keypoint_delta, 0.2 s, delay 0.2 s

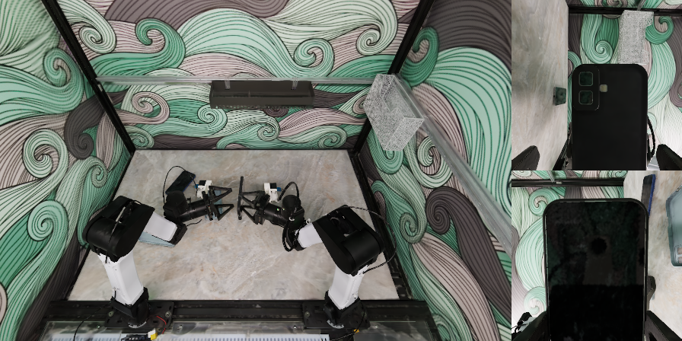R -41 710 458, -91 3 42, 2 100 -3, 74. L -91 722 477, 93 1 37, -1 -100 4, 93. Camera 883, 0 76 65, 100 0 0

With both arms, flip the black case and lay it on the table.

R500500500500519500500483500 L520497514496489499501498502
